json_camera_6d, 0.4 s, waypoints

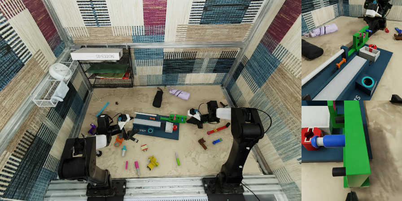R 259 146 955, -79 25 56, 20 -76 62, 0. L -100 145 835, 89 -19 42, 42 71 -57, 89. Camera 863, -1 -63 -78
{"right": {"position": [0.259, 0.146, 0.955], "rotation": [-0.577, -0.598, -0.556, 0.195, -0.762, 0.617], "gripper": 0.000}, "left": {"position": [-0.100, 0.145, 0.835], "rotation": [0.195, -0.677, -0.709, 0.417, 0.712, -0.565], "gripper": 0.089}}

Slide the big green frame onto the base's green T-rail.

{"right": {"position": [0.251, 0.141, 0.957], "rotation": [-0.572, -0.604, -0.555, 0.193, -0.757, 0.624], "gripper": 0.000}, "left": {"position": [-0.100, 0.145, 0.835], "rotation": [0.195, -0.677, -0.710, 0.416, 0.712, -0.565], "gripper": 0.089}}
